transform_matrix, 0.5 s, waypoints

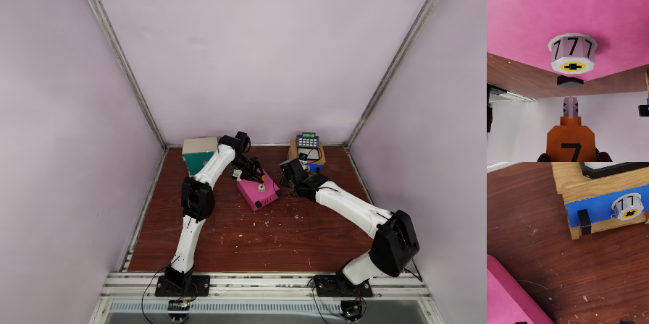R 382 -149 176, 72 -13 -68, -29 -95 -12, 56. L 387 -9 164, -20 -70 -69, 96 -27 0, 29. Camera -112 59 873, 64 1 -77, 0 -100 -2
right matrix: 0.632 -0.286 0.720 0.382 -0.278 -0.951 -0.133 -0.149 0.723 -0.116 -0.681 0.176; gripper: 0.056
left matrix: 0.191 0.962 -0.196 0.387 0.664 -0.273 -0.696 -0.009 -0.723 0.003 -0.691 0.164; gripper: 0.029

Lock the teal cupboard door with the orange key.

right matrix: 0.633 -0.282 0.721 0.381 -0.277 -0.952 -0.129 -0.149 0.723 -0.118 -0.681 0.176
left matrix: 0.196 0.962 -0.188 0.390 0.647 -0.271 -0.713 -0.006 -0.737 0.018 -0.675 0.155; gripper: 0.000
